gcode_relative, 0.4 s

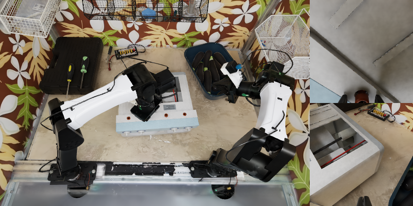R 279 -295 248, 49 71 -50, 82 -57 -1, 0. L 179 -22 191, -1 -4 -100, 78 -63 2, 29. Camera -113 -36 834, 48 -2 -88, -2 -100 1

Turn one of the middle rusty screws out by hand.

T2 G91 G1 X-0.3 Y-0.2 Z0.5 A0.3 B-0.2 C-2.3 S30.3
